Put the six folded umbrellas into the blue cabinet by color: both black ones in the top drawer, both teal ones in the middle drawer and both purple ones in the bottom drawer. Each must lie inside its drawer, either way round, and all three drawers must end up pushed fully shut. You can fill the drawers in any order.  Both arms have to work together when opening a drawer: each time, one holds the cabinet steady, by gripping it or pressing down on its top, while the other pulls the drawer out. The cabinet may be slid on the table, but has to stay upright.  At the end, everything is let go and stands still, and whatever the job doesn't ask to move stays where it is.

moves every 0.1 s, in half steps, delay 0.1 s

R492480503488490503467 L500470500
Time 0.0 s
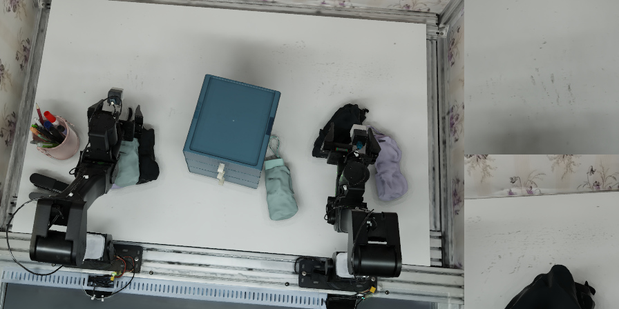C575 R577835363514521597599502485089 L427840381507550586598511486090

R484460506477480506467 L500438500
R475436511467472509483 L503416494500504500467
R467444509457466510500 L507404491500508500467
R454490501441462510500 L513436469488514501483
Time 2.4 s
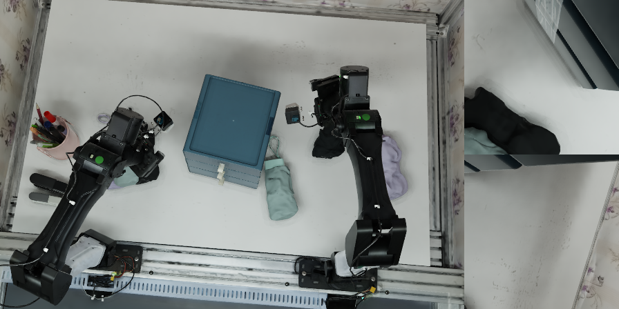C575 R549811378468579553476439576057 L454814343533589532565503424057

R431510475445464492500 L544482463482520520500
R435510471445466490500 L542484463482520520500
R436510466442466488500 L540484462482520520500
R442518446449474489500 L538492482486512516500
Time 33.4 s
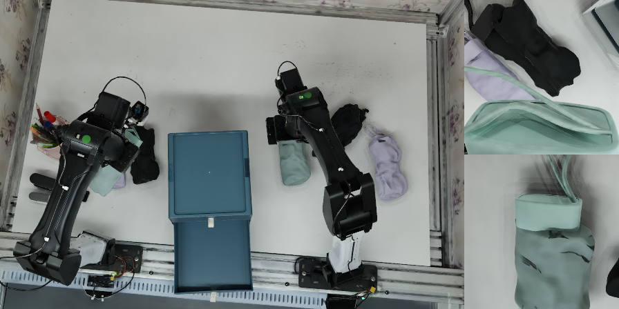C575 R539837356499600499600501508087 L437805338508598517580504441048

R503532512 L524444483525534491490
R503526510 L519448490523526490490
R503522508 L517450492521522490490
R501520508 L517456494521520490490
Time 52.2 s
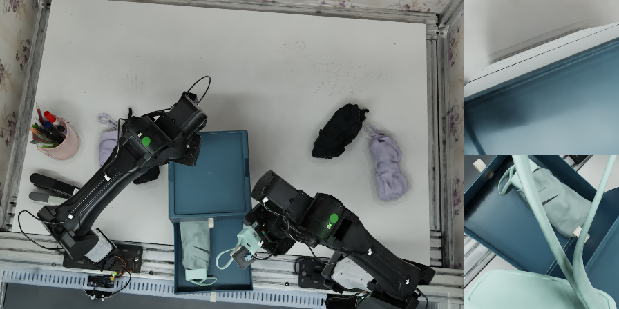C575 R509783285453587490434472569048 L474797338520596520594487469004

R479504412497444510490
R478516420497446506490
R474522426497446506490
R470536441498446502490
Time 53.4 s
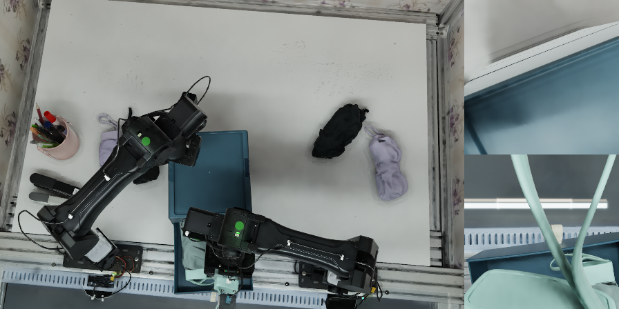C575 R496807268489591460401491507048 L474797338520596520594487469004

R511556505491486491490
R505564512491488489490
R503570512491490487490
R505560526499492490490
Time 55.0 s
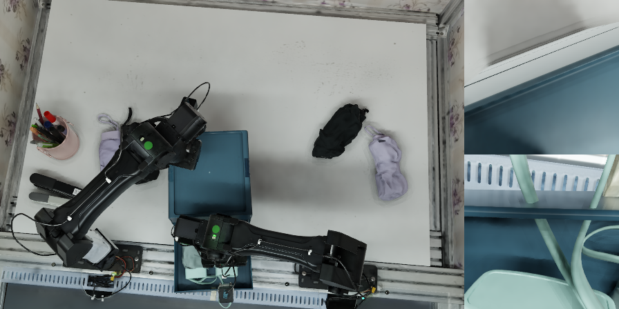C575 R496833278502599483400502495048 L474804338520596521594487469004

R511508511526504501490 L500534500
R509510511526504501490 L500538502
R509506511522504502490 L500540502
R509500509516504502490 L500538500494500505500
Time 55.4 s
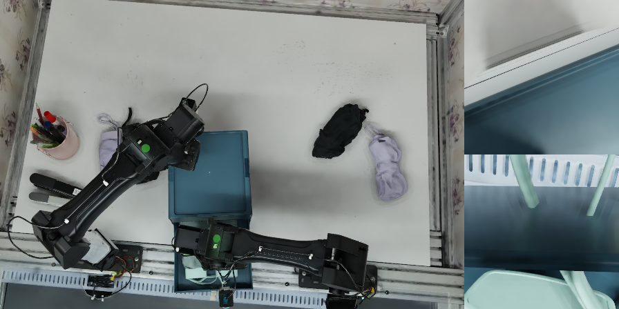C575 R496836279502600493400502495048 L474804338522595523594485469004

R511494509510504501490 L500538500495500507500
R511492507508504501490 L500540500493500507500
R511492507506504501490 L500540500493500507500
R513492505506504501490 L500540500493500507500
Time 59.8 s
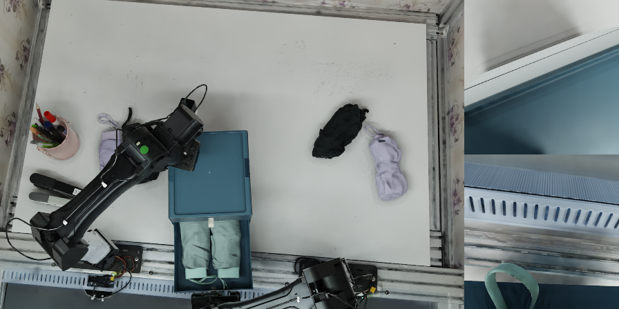C575 R491833259502594534400503497057 L474804338523594523594485469004

R480510582527500505500 L500538500491500509500
R484506594531498505500 L500540500491500509500
R484500600535496504500 L500538500493500509500
R485496590533496505500 L500540500491500509500
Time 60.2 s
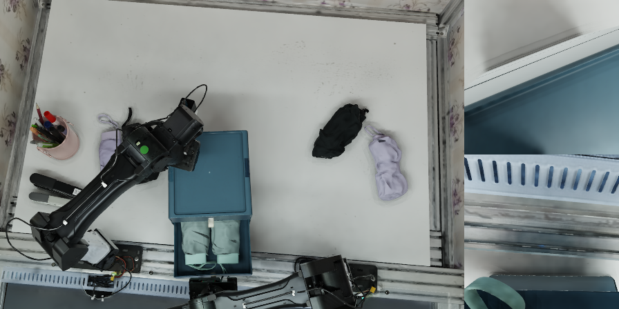C575 R490835268502591541400503499057 L474804338523594523594485469004

R486492596533496505500 L500540500491500509500
R486490600533496505500 L500540500491500509500
R487490592529496505500 L500538500491500509500
R487488588527496505500 L500538500491500509500
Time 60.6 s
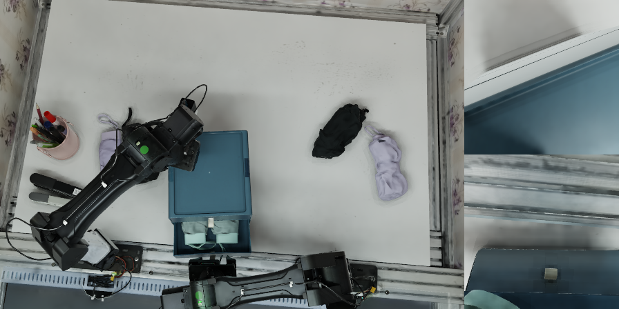C575 R489835281502586551400503499057 L474804338523594523594485469004

R486488578523494506500 L500540500491500509500
R487488572521494506500 L500540500491500509500
R487488554519494504500 L500540500491500509500
R487488548517496504500 L500540500491500509500
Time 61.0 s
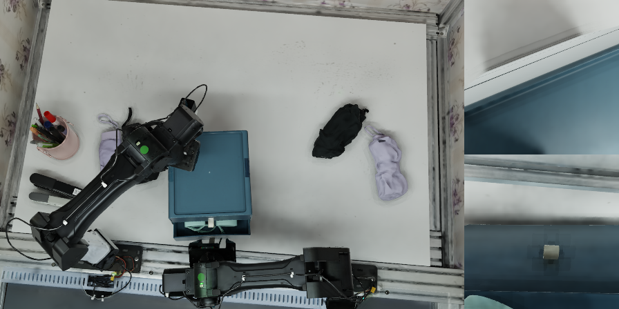C575 R489835291501583556400502499057 L474804338523594523594485469004

R488488543515496505500 L500540500491500509500
R490490543515498505500 L500540500491500509500
R492490543514498503500 L500540500491500509500
R492490539514498503500 L500540500493500509500
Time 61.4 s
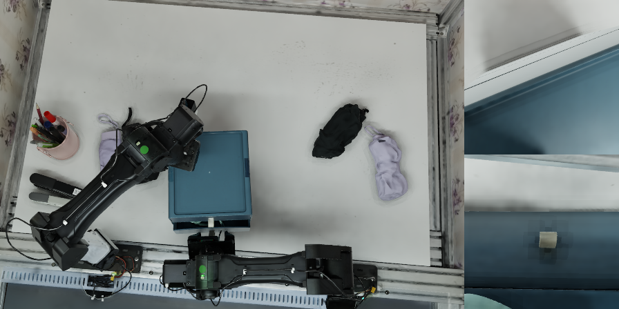C575 R488835295500582557400502498057 L474804338523594523594485469004

R492490539512498503500 L500538500491500509500
R492490539513498505500 L500540500491500509500
R494490537513500505500 L500540500491500509500
R493490529513500505500 L500540500491500509500
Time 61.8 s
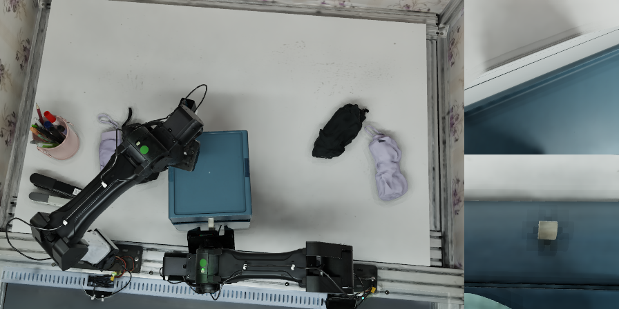C575 R488835298500581558400502497057 L474804338523594523594485469004

R494490523512500503500 L500540500491500509500
R494490521512500503500 L500540500491500509500
R494492521512500503500 L500540500491500509500
R494492521512500503500 L500538500491500509500
R494492519512500503500 L500540500491500509500
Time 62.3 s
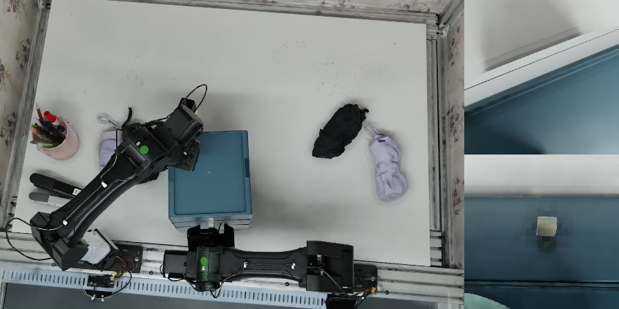C575 R487835299500581559400501497057 L474804338523594523594485469004

R496492517510500503500 L500540500491500509500
R496494517510500501500 L500538500491500509500
R499490486508500501500 L500540500491500509500
R499486456506500501500 L500540500491500509500
R501484434 L500538500491500509500
R504448439484502500500 L500540500491500509500
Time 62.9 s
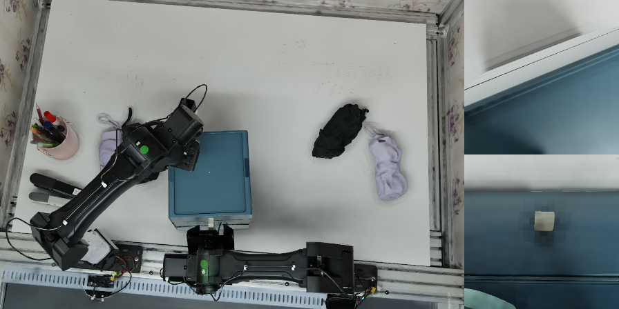C575 R487834297498579562400501496057 L474804338523594523594485469004

R506414461466504497500 L500538500491500509500
R509404491457506496500 L500540500491500509500
R518416502457504492500 L500540500491500509500
R529458505466498485500 L500538500491500509500
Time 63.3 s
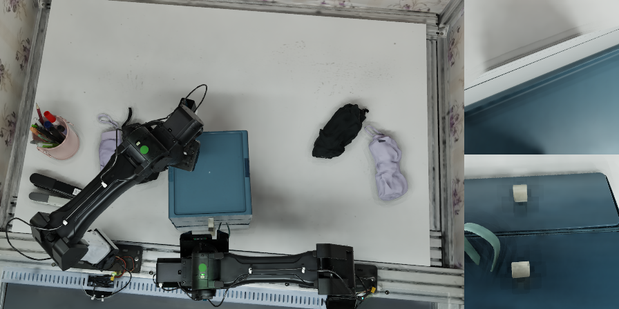C575 R484818295495585553400494499057 L474804338523594523594485469004

R526490503474494485500 L500540500493500509500
R520510498480492486500 L500540500491500509500
R512510495485494489500 L500540500491500509500
R505508493487494493500 L500540500491500509500
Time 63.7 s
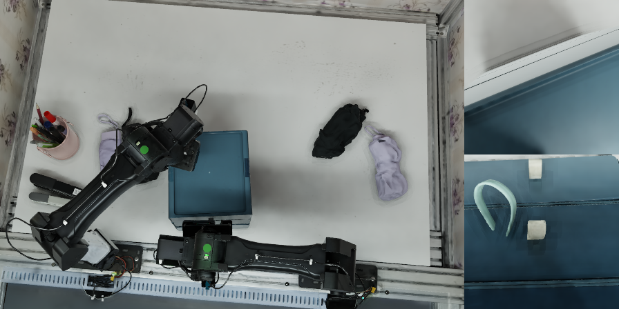C575 R486815299498588548400499499057 L474804338523594523594485469004

R504508496487496495500 L500538500491500509500
R502506500490498497500 L500538500491500509500
R502506504492500497500 L500540500491500509500
R500504504494500499460 L500540500491500509500
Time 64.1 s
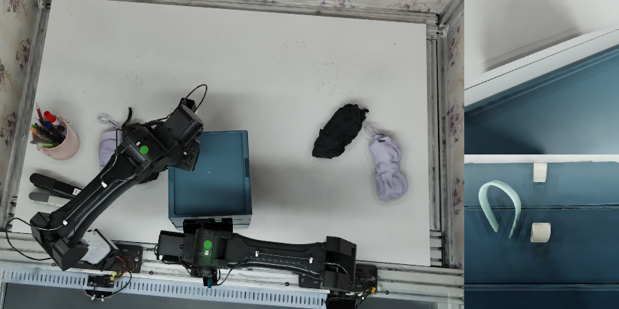C575 R487816299499589545400500497057 L474804338523594523594485469004

R500502504496500498460 L500540500491500509500
R496502504496500500463 L500540500491500509500
R494500505498500500483 L500540500491500509500
R494500505498500502488 L500538500491500509500
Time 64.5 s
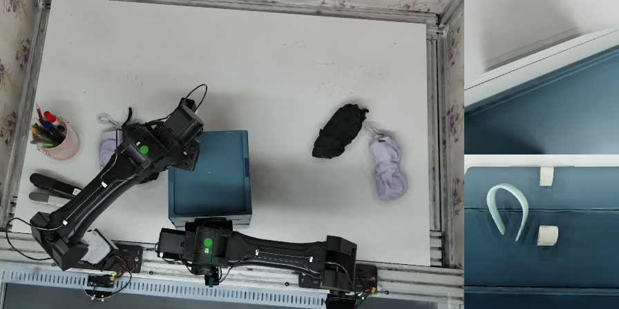C575 R488816299500590543400502497013 L474804338523594524594485469004

R494500505498500502488 L500538500491500509500
R494500505498500502488 L500538500491500509500
R494500503 L500538500491500509500
R494500503 L500538500491500509500
R495500472 L500538500491500509500
R496500444 L500538500491500509500
R497500436496500502490 L500538500491500509500
R499500416 L500538500491500509500
R500500405494500501490 L500538500491500509500
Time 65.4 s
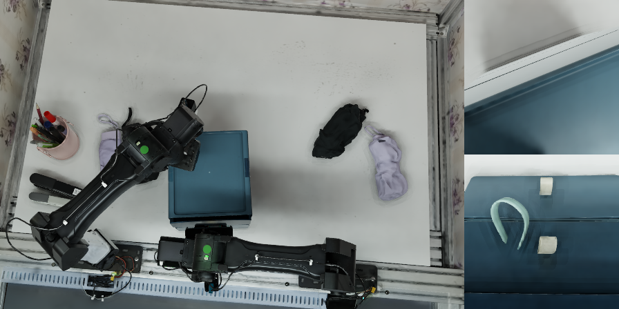C575 R488816295500590544400501497013 L474804338523594524594485469004

R499500414494500501490 L500538500491500509500
R501500407492500501490 L500538500491500509500
R500500403492500501490 L500538500491500509500
R499500410492500501490 L500538500491500509500
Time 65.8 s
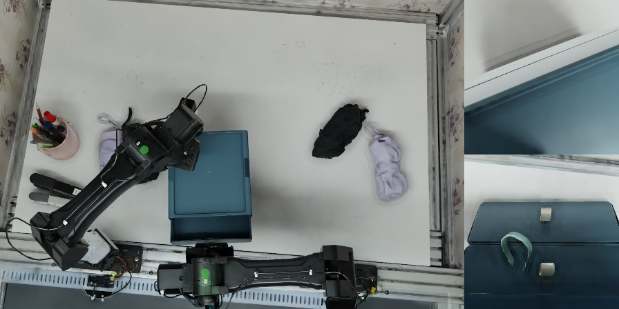C575 R488816284500590544400501497013 L474804338523594524594485469004

R500500405490500501490 L500538500491500509500
R499500410490500501490 L500538500491500509500
R499500410490500501490 L500538500491500509500
R499500428490500501490 L500538500491500509500
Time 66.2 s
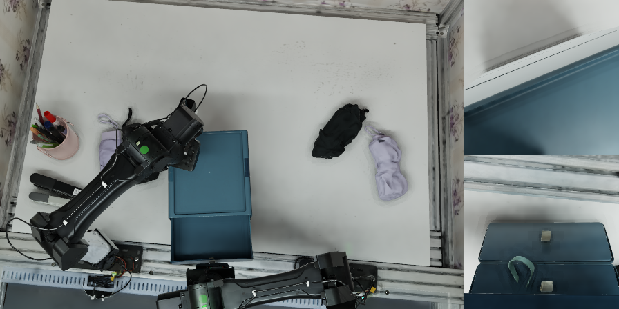C575 R489816273500590544400501497013 L474804338523594524594485469004

R499500436490500499490 L500538500491500509500
R498500440490500499490 L500538500491500509500
R500500438488500499490 L500538500491500509500
R502500441488500499490 L500538498491500509500
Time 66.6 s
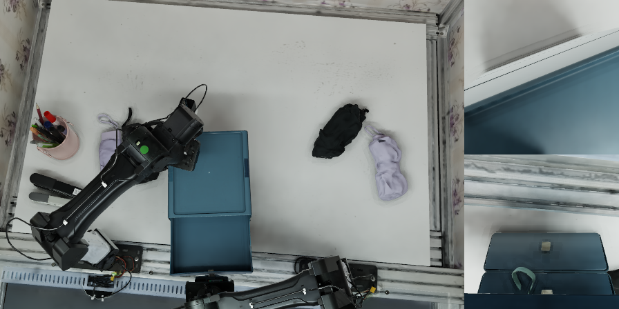C575 R488816267500590544400501498013 L474804338523594524594484469004

R502500445488498499490 L500538498491500509500
R503498447490498499490 L500538498491500509500
R503498447490498501490 L500538498491500509500
R503498447490498501490 L500538498491500509500
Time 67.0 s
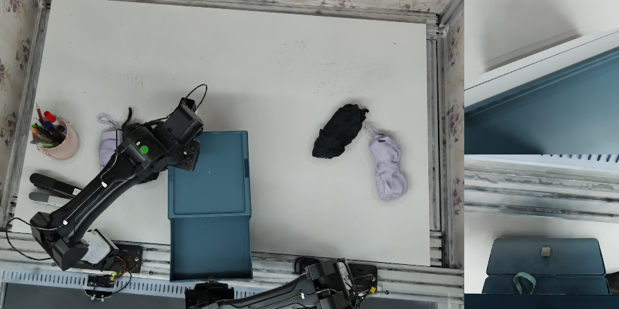C575 R488816263500590543400501498013 L474804338523594524594484469004

R503500449488498499490 L500538498491500509500
R502500458490498499490 L500538498491500509500
R502500464490498499490 L500538498491500509500
R503500466490498499490 L500538498491500509500
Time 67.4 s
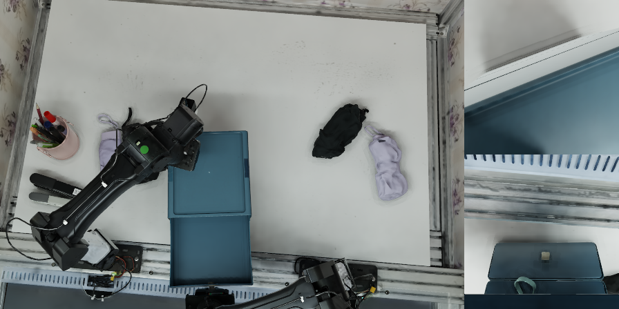C575 R488816261500590543400500498013 L474804338523594524594485469004

R503500468490498499490 L500538498491500509500
R503500468490498499490 L500538498491500509500
R503500468490498499490 L500538498491500509500
R501500472492498499490 L500538498491500509500
R502500480492498499490 L500538498491500509500
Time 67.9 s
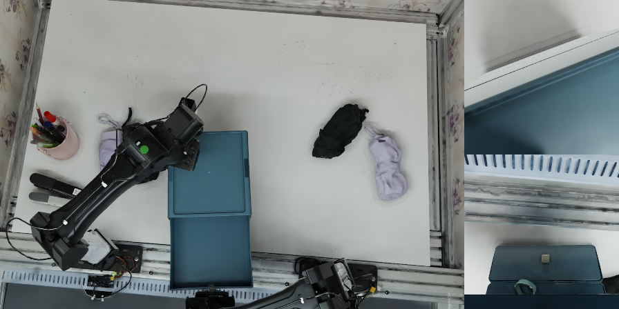C575 R488816259499591542400500499013 L474804338523594524594485469004

R501500488 L500538498491500509500
R501502494 L500538496491500509500
R501500494 L500538496491500509500
R501502494496498498528 L500522496491500509500
R501500494498498498528 L500506498491500509500
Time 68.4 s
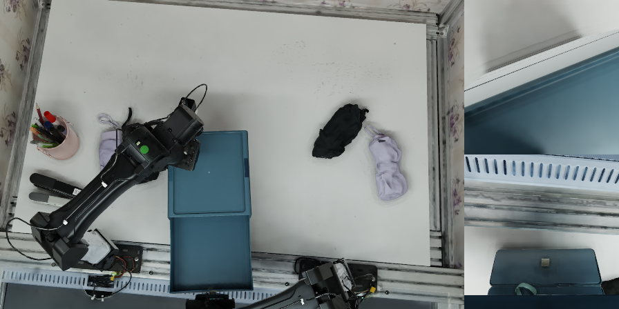C575 R488816257499591540400500498016 L474804338523594524594485469004

R500488482497498506522 L500488498491500509500
R504478481501504512500 L500472496493500507500
R505456489502506520500 L495456494
R504436500501508530500 L493446493
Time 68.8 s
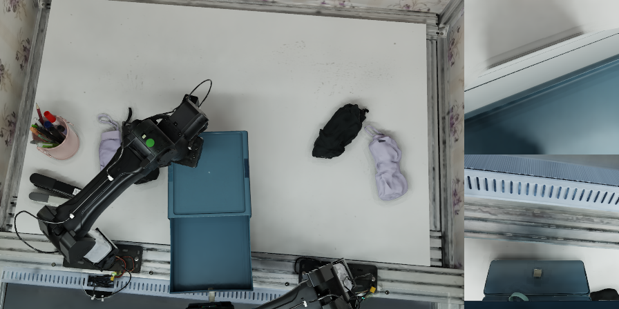C575 R487815251495594535400497493040 L475802339520596521594487469004

R505424514499512534500 L483456496
R506416519500512536500 L472470503494496505500
R507422531498524536500 L451492515493492507500
R510434541496534535500 L438504526491490507500
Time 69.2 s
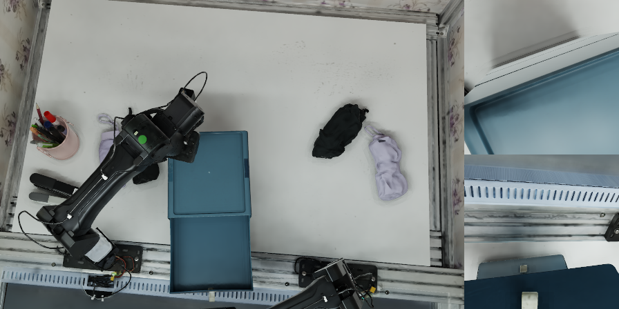C575 R487804248480594529402481494040 L473795340520596522595487472004

R523454568495546527500 L433508531493490507500
R531468589494554523500 L435508531492490505500
R526486582497546514500 L459506516494496505500
R530498581497546508500 L459506516494498503500
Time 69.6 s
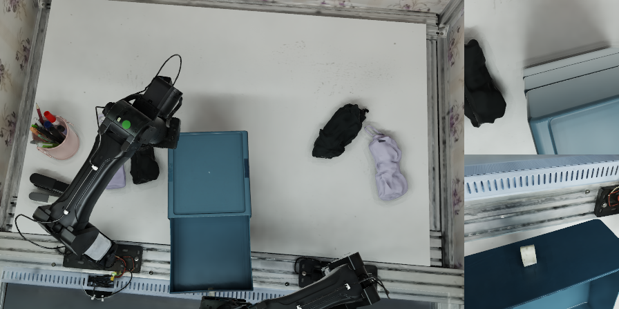C575 R491796255473592527405469510040 L461795347515597521598489481004

R532504581494548505500 L458506520496496502500
R531508571494542503500 L462504520
R534504581494546505500 L458510522496494502540
R541504582492546505500 L458514522494496503540
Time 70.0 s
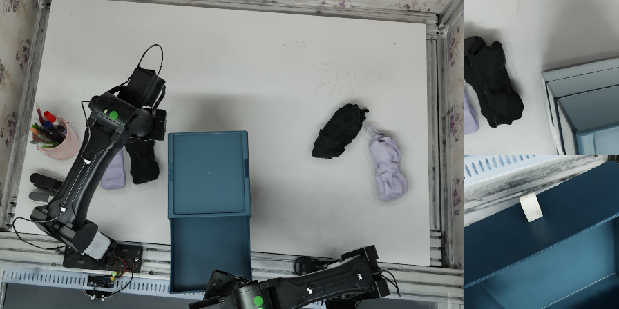C575 R495795265476593527409468528040 L454796350513597520598490486014

R535506571494540505500 L464516520492496503540
R538506577494544505500 L462520520490494505536
R538508579494546505500 L464524520490494505525
R533510567494540503500 L467518515492494503508
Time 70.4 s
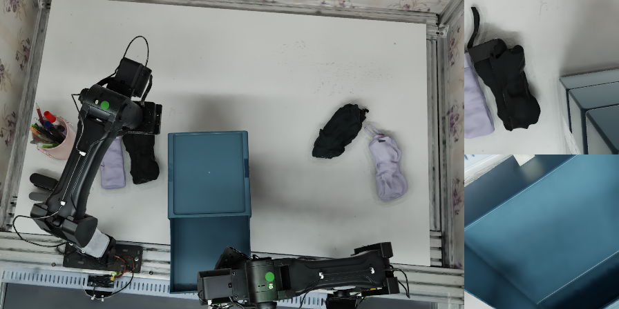C575 R500795275479594526416469544040 L447798355510598518599492491075

R536508575494544503500 L473530511490492503500
R538508577494546503500 L481544506486490505500
R535510565494540503500 L488544503486492505500
R539510570494542503500 L489552509486488505500
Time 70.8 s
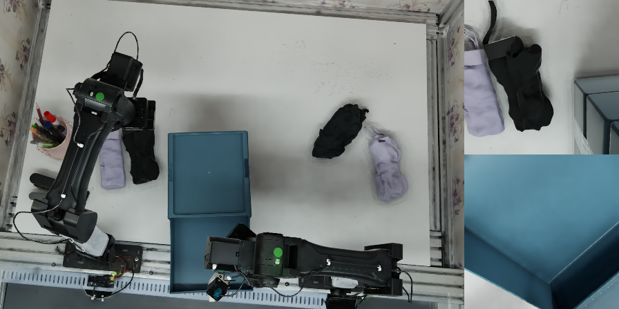C575 R505794286482595525427470561040 L443802356507599514600494497078

R542510574494544503500 L487556511488484505500
R537510565496538502500 L487548509490486505500
R539510568496540500500 L487554509492484505500
R540510572494540503500 L489560509494484505500
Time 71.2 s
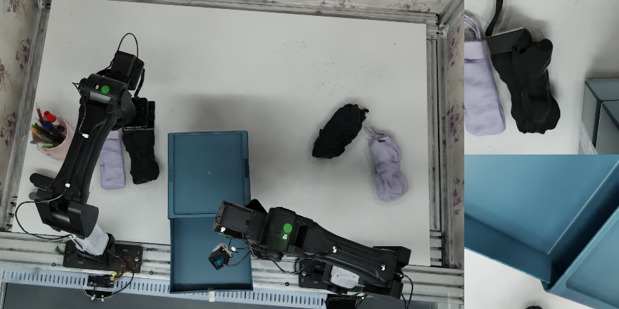C575 R510795296485596524441472575040 L441810357504600507600496502078

R537508563494536501500 L490554505494484505500
R537508569494538503500 L491556507496484504500
R537508571492538503500 L493560511498484504500
R531506563494534503500 L493554509498486504500
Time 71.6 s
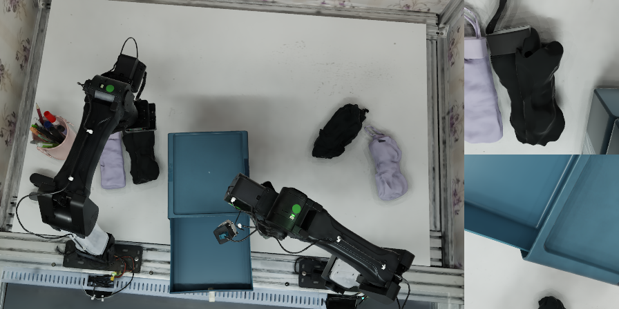C575 R516795307487597522457475587040 L440820357502600503600498510078

R531506569494538503500 L493556511498488504500
R534508573494540503500 L493562513498488502500
R529508563494534503500 L493554509496490502500
R533508567494536503500 L493558507496490502500
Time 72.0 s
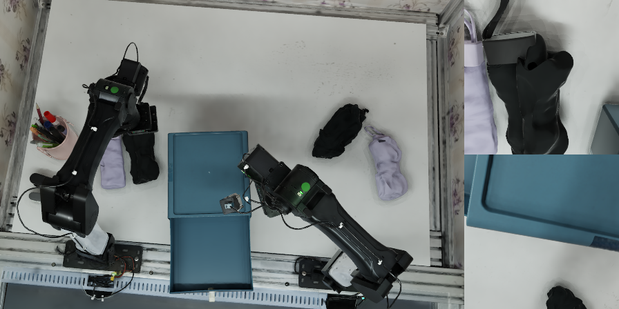C575 R520794316487597521472476593040 L439827358501600501599499514078

R530506561494534503500 L495554507498492502500
R530506561494534503500 L494554505498492502500
R527508546496528500500 L496540504498492502500
R524510536496524500500 L496534504500494502500
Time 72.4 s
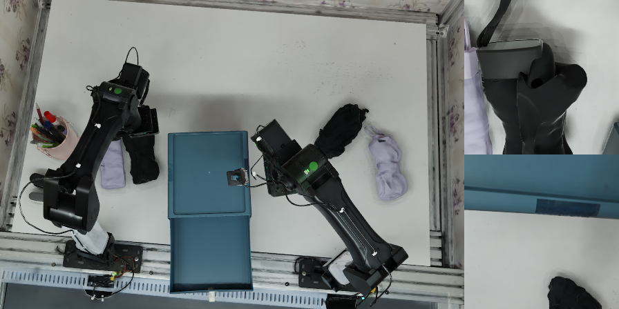C575 R524794325487597520486478597040 L439835358501600500599499517078

R521510532496524500500 L496530502500494502500
R524508536498526500500 L496532498498494502500
R522510534496524498500 L494528501498494504500
R521510530496524498500 L494526501498496504500
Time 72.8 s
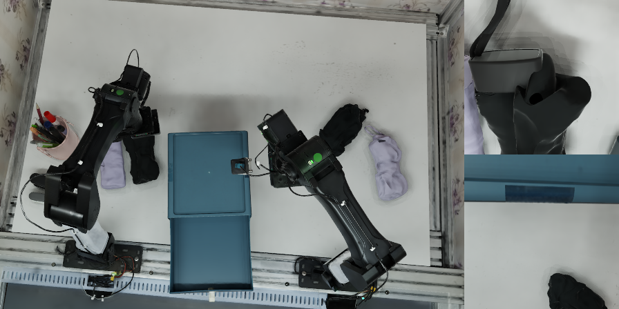C575 R525793328486597520493479597040 L439839359501600501598499518078

R521510530496524498500 L494526499
R523512526496522498500 L494524497496496502500
R523512524496522498500 L493526495496496502500
R520512522496522498500 L493522495496496502500
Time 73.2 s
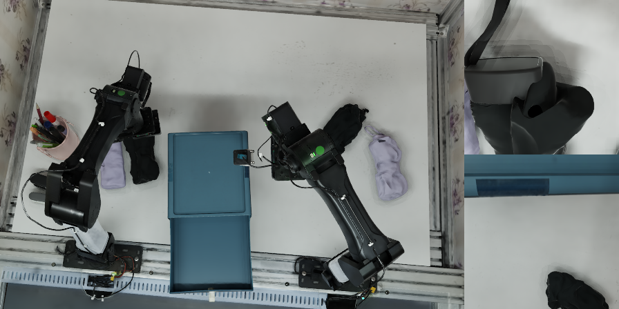C575 R527793332486597520497479598040 L439841360501600501598499519078

R516512518498520496500 L493518493496496502500
R516512514498516496500 L495512494
R515512511498516496500 L495510494
R515512511498514496500 L495510492
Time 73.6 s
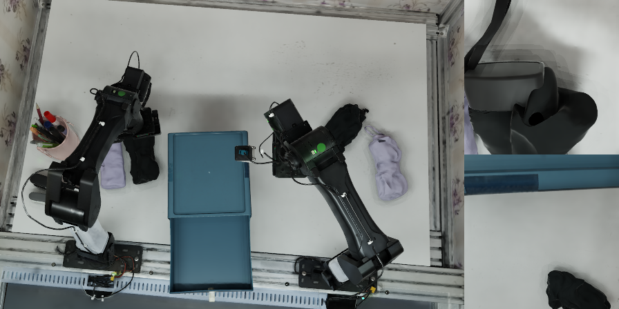C575 R527793333486597520500480598040 L439842360501600501598499519078

R515512511498514496500 L495510492496496502500
R515512511498514496500 L495510492
R513512511498514496500 L496506496
R511510507497510494500 L496502498
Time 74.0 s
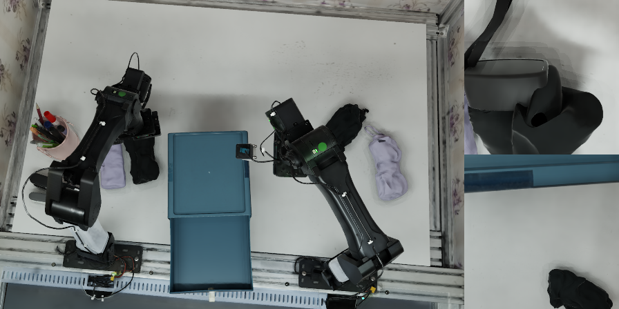C575 R528793333486597520503480598040 L438844359500600500598500520078

R507510505499506494500
R506506503
R504504500
hold
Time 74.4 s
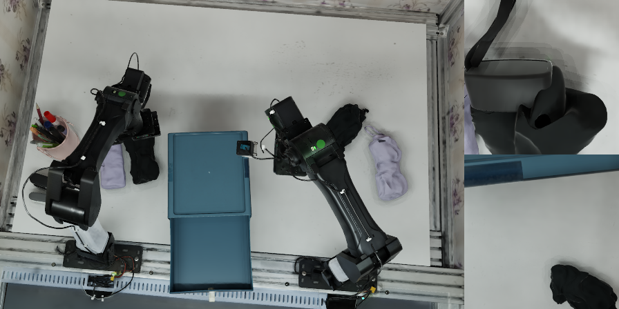C575 R529795334489597520506481598040 L438844359500600499598500521078

hold
hold
hold
R509508507498512502540 L502518496
